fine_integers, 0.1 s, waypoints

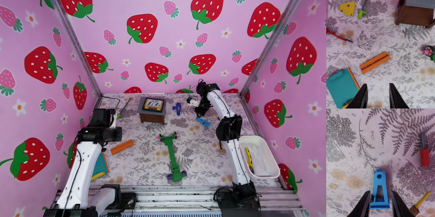R 495 -188 69, 5 4 -100, 79 -62 1, 34. L 262 301 219, 50 -1 -87, -1 -100 0, 31. Camera -122 61 885, 64 0 -77, -1 -100 -1
49459,-18839,6865,-28110,-13662,-969,3398,26242,30149,21943,30327,-200,8085,3146

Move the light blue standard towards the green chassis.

49237,-18642,5865,-28068,-13755,-964,5334,26227,30091,21980,30314,-182,7977,3096
